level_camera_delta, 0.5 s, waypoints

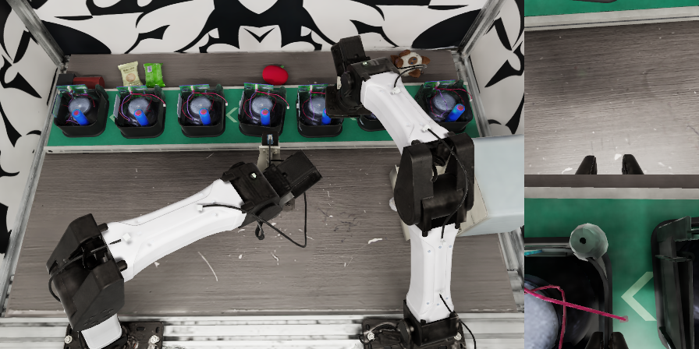R 176 804 529, 2 94 34, 100 -2 0, 3. L -3 754 305, 2 88 48, 100 0 -6, 16. Camera 881, -2 91 41, 100 2 0

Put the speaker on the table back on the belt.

R501500504502499501497 L500500500500500500501
